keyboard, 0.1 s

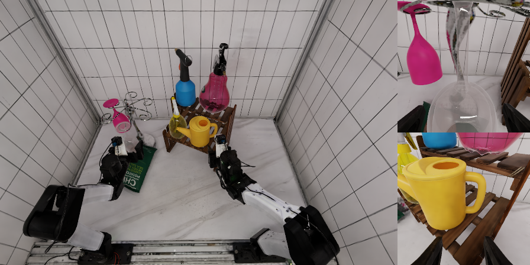R 75 677 496, -25 24 94, 97 0 25, 51. L -316 712 541, 7 7 99, 99 -9 -7, 92. Camera 887, 0 76 65, 100 0 0

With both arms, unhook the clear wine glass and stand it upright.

R> a18 r1 s24 i3 q6 j1 z17 L> d1
